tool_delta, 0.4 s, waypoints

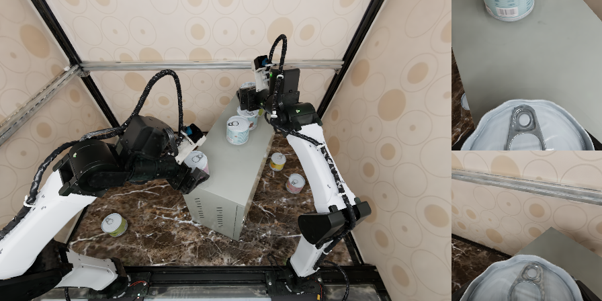R 84 345 554, -36 28 89, 93 1 37, 81. L -83 415 290, 53 70 48, 67 0 -75, 82. Camera 799, 0 77 64, 100 0 0

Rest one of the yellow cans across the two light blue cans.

R493500490499497500516 L495498499500498500515
